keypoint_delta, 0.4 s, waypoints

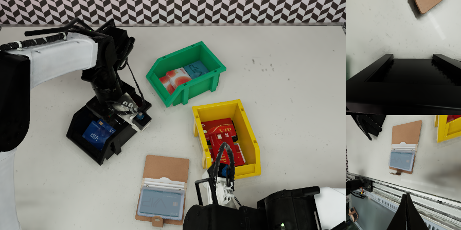R 39 623 187, -43 84 34, 90 43 8, 0. L -135 682 476, 11 99 -2, -65 6 -76, 0. Camera 715, 0 81 58, 100 0 0

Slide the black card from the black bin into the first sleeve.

R500500500500500500500500500 L498463492499501514498500514
